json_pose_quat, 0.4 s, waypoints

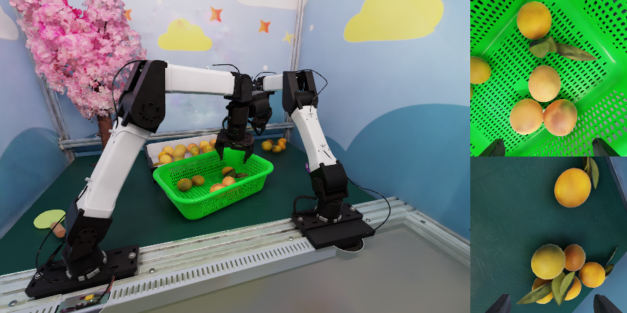R 546 -322 126, 38 -17 -91, 69 -60 40, 65. L 214 -84 142, 27 2 -96, -36 -93 -12, 72. Camera -402 90 432, 88 -26 -40, -28 -96 0
{"right": {"position": [0.546, -0.322, 0.126], "rotation": [0.162, 0.885, 0.415, 0.137], "gripper": 0.065}, "left": {"position": [0.214, -0.084, 0.142], "rotation": [0.035, -0.972, 0.189, -0.134], "gripper": 0.072}}

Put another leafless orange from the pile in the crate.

{"right": {"position": [0.545, -0.326, 0.118], "rotation": [0.161, 0.885, 0.418, 0.125], "gripper": 0.064}, "left": {"position": [0.215, -0.081, 0.123], "rotation": [0.062, -0.973, 0.185, -0.127]}}
